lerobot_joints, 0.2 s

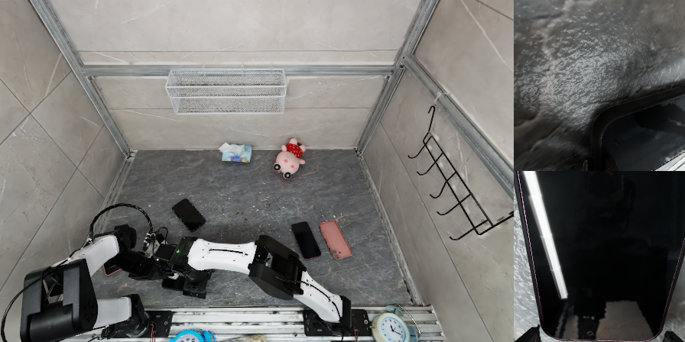R joints 75 131 107 -67 1 -7, 119 117 27, 0 -2 -100, 99 -15 0, 73. L joints 15 76 30 -56 27 25, 141 263 17, -7 -49 -87, -12 -86 49, 13. Camera -117 -57 888, 64 -1 -77, -1 -100 0
{"right_j1.pos": 75.0, "right_j2.pos": 131.4, "right_j3.pos": 106.7, "right_j4.pos": -66.8, "right_j5.pos": 0.7, "right_j6.pos": -7.0, "right_grip.pos": 80, "left_j1.pos": 14.5, "left_j2.pos": 76.2, "left_j3.pos": 30.0, "left_j4.pos": -55.6, "left_j5.pos": 27.2, "left_j6.pos": 25.5, "left_grip.pos": 14}

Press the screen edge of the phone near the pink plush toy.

{"right_j1.pos": 75.0, "right_j2.pos": 131.1, "right_j3.pos": 105.9, "right_j4.pos": -65.8, "right_j5.pos": 0.6, "right_j6.pos": -7.1, "right_grip.pos": 79, "left_j1.pos": 14.0, "left_j2.pos": 77.5, "left_j3.pos": 27.4, "left_j4.pos": -52.3, "left_j5.pos": 23.8, "left_j6.pos": 26.3, "left_grip.pos": 14}
